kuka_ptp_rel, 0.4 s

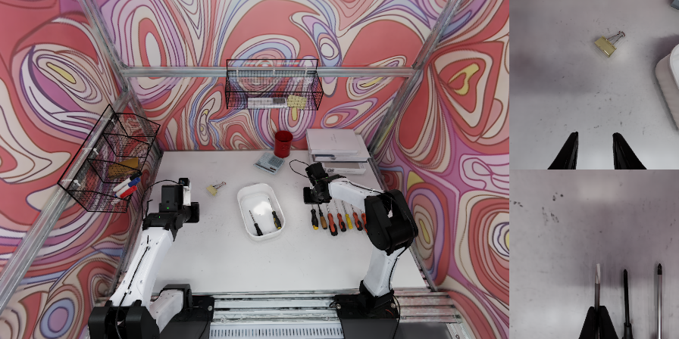R joints 19 110 72 -32 7 19, 407 -188 45, 36 -1 -93, -3 -100 0, 4. L joints 0 61 46 -37 0 1, 296 296 164, 63 -1 -78, -1 -100 1, 31. Camera -129 68 898, 64 -1 -77, -1 -100 0

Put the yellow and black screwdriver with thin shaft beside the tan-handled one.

R: PTP_REL {A1 -0.04, A2 0.26, A3 0.09, A4 -0.37, A5 0.09, A6 0.30}
R: GRIP(0.0)
L: GRIP(30.2)
